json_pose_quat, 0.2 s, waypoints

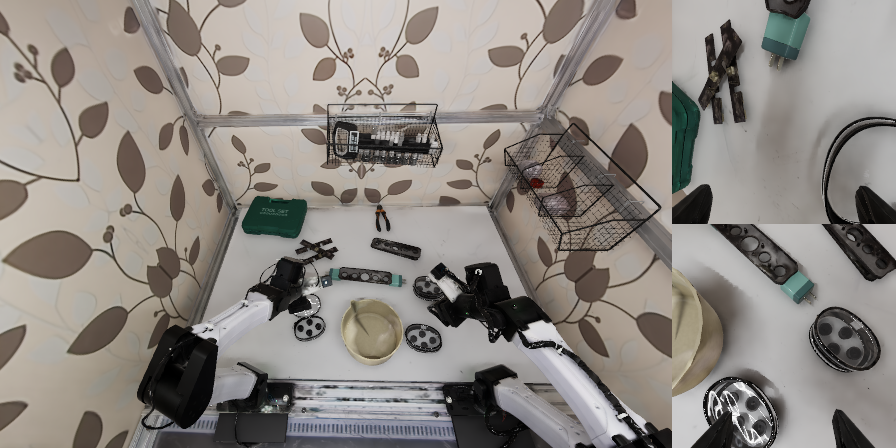R 211 -205 149, 48 36 -80, 60 -80 -1, 61. L 299 199 91, 60 -12 -79, -79 -24 -56, 92. Camera -145 48 887, 66 4 -75, 1 -100 -4
{"right": {"position": [0.211, -0.205, 0.149], "rotation": [0.103, -0.901, -0.298, -0.299], "gripper": 0.061}, "left": {"position": [0.299, 0.199, 0.091], "rotation": [0.151, -0.733, 0.599, -0.283], "gripper": 0.092}}

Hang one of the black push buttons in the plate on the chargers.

{"right": {"rotation": [0.103, -0.901, -0.298, -0.298], "gripper": 0.060}, "left": {"position": [0.272, 0.186, 0.095], "rotation": [0.079, -0.723, 0.632, -0.269], "gripper": 0.093}}
